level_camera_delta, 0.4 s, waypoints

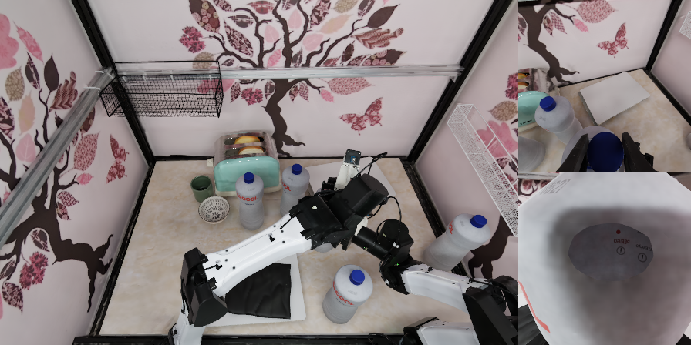R 189 710 443, -76 6 65, 65 4 76, 77. L 200 552 443, 27 40 87, 96 -2 -29, 31. Camera 918, -2 75 66, 100 2 0

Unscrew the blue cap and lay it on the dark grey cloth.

R504493498504503501460 L492497503499495504469
